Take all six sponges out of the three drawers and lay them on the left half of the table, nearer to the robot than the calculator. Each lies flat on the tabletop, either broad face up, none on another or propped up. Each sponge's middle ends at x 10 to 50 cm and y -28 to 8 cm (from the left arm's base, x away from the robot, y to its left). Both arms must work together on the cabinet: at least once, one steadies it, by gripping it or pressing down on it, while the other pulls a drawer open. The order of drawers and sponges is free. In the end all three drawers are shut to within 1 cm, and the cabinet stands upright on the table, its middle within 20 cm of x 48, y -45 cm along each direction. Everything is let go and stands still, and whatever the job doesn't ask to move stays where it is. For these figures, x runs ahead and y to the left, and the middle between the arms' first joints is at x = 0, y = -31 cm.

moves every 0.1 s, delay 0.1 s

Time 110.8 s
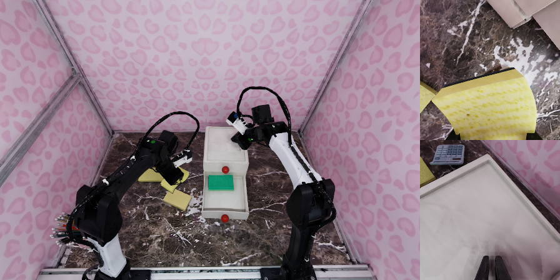C549 R524667394445571544560497580008 L463692358522597507568489428050

R508527495491503495500 L501526538501488502500
R508527495491503495500 L501528539501487502500
R508527495490503495500 L502535543500486503500
R508527495490503495500 L500533534499489504500
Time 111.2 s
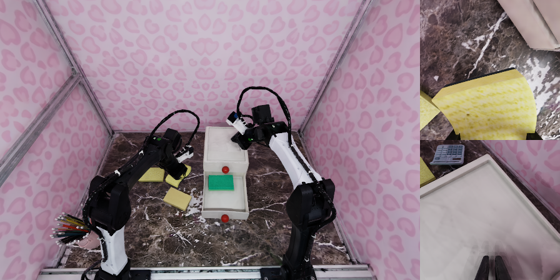C549 R524667394445571544560497580008 L465699369522597510576489436049

R508527495491503495500 L499536531499489504500
R508527495491503495500 L499537531500489503500
R508527495490503495500 L500540535500489503500
R508527495491503495500 L498545528500491503500
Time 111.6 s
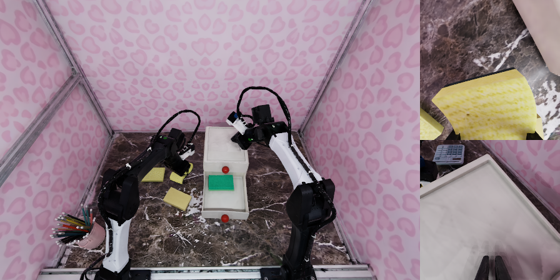C549 R524667394445571544560497580008 L467707377520597511581489443049

R508527495491503495500 L496546518500494503500
R508527495490503495500 L495541510500496503500
R508527495490503495500 L494540506499497504500
R508527495491503495500 L494534505499497504500
